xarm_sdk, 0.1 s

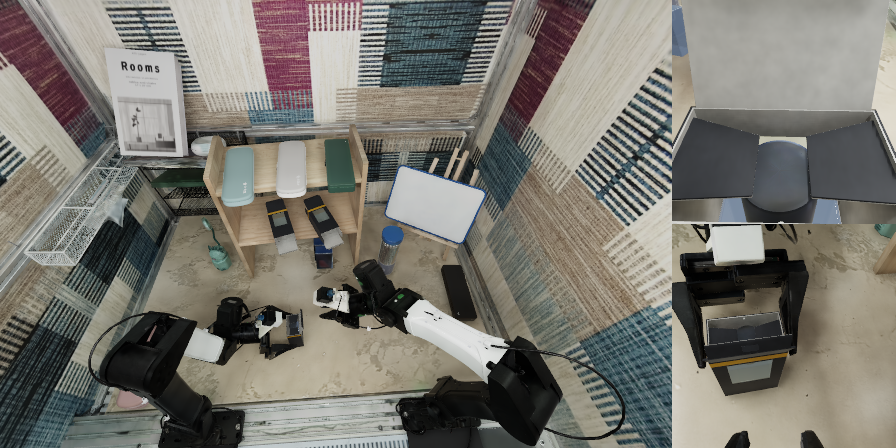R 227 -17 166, 13 82 -56, 99 -9 11, 23. L 219 86 58, 9 -96 -27, -100 -9 1, 86. Camera -83 -31 900, 64 -4 -77, -6 -100 0
right.set_servo_cartesian([226.8, -16.7, 165.8, 169.4, -55.0, 93.7])
right.set_gripper_position(213)
left.set_servo_cartesian([218.8, 85.6, 57.7, 178.8, -74.5, -83.5])
left.set_gripper_position(789)

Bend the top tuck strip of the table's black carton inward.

right.set_servo_cartesian([224.1, 13.3, 145.9, 175.3, -52.6, 94.0])
right.set_gripper_position(206)
left.set_servo_cartesian([218.8, 85.6, 57.5, 178.9, -74.5, -83.6])
left.set_gripper_position(740)
